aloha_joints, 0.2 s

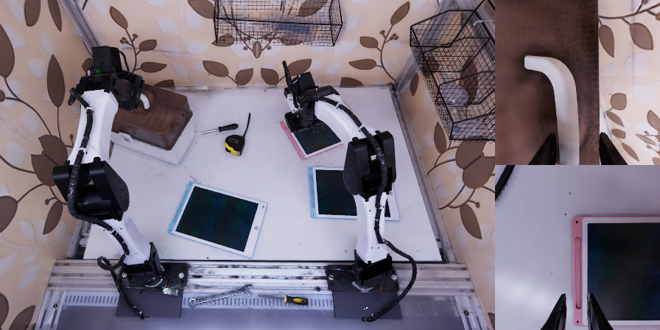R joints 19 127 110 -52 -2 -3, 487 -133 89, 33 15 -93, 39 -92 -1, 18. L joints 7 106 106 -50 1 -66, 492 370 255, 65 6 -76, 73 -32 60, 38. Camera -131 5 917, 49 3 -87, 2 -100 -2
[0.126, 1.845, 1.846, -0.872, 0.013, -1.149, 0.41, 0.330, 2.221, 1.920, -0.916, -0.029, -0.051, 0.19]

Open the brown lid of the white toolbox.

[0.013, 1.925, 1.972, -1.023, -0.396, -1.198, 0.43, 0.330, 2.221, 1.920, -0.916, -0.029, -0.051, 0.18]
